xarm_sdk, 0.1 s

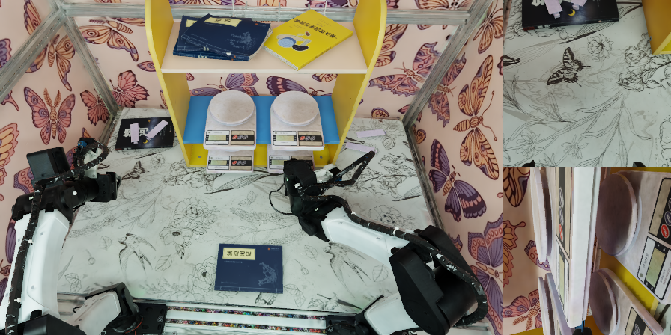R 396 -112 173, 94 5 -34, -34 -8 -94, 0. L 289 374 200, 69 0 -72, 1 -100 0, 60. Camera -98 -27 848, 57 4 -82, 6 -100 -1
right.set_servo_cartesian([395.6, -111.7, 173.4, -109.9, -3.1, -85.6])
right.set_gripper_position(0)
left.set_servo_cartesian([288.7, 374.4, 199.7, 179.8, -43.9, 0.6])
left.set_gripper_position(545)

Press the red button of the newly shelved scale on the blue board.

right.set_servo_cartesian([406.0, -119.5, 191.7, -120.3, -2.8, -86.0])
left.set_servo_cartesian([288.8, 374.4, 199.9, 179.8, -43.9, 0.6])
left.set_gripper_position(549)
